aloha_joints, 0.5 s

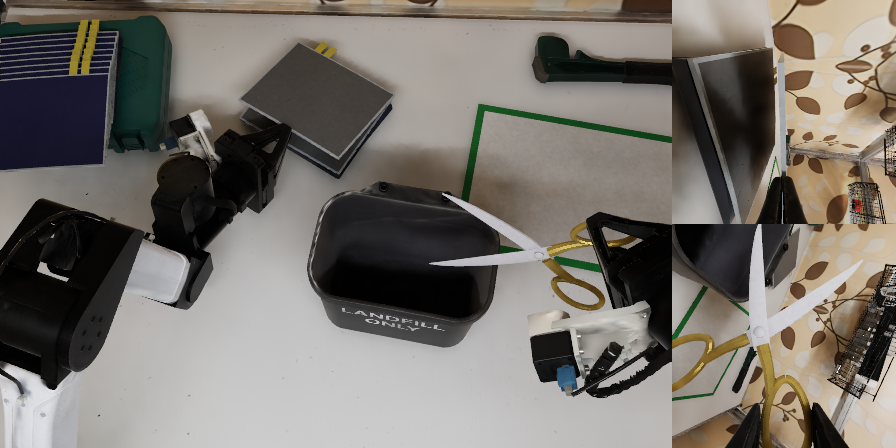R joints 11 46 59 -44 -11 -107, 257 -222 298, 79 35 -51, 39 36 85, 35. L joints -19 130 54 64 14 -87, 496 91 61, 82 -55 -18, 16 -9 98, 2. Camera 14 -22 908, 39 4 -92, 2 -100 -4
[-0.329, 2.266, 0.946, 1.117, 0.252, -1.522, 0.02, 0.185, 0.807, 1.024, -0.767, -0.190, -1.866, 0.38]

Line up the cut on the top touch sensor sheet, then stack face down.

[-0.334, 2.291, 0.947, 1.131, 0.222, -1.522, 0.19, 0.185, 0.807, 1.024, -0.767, -0.190, -1.866, 0.00]
